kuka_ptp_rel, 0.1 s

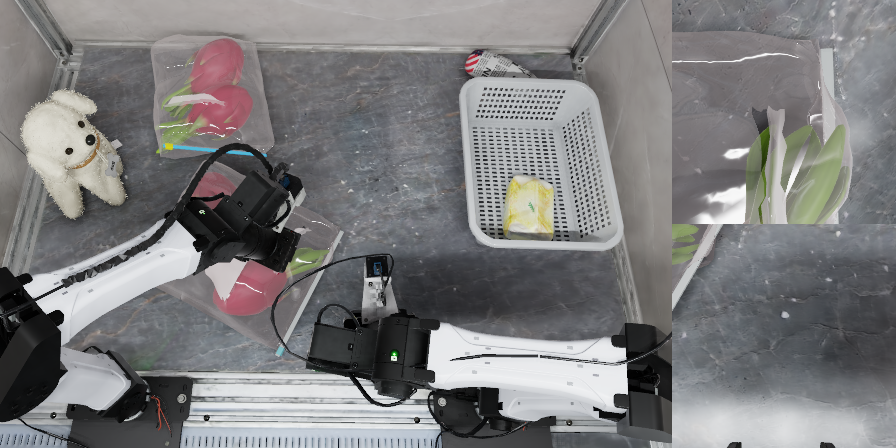R joints 81 74 53 -63 28 74, 113 -100 121, 48 1 -88, 6 -100 3, 35. L joints -43 88 56 -34 7 -19, 245 48 87, 21 -38 -90, -46 -85 25, 2. Camera -49 -31 909, 38 0 -92, 1 -100 1

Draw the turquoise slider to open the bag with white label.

R: PTP_REL {A1 2.77, A2 2.55, A3 1.22, A4 0.25, A5 0.35, A6 2.15}
R: GRIP(34.9)
L: GRIP(0.0)
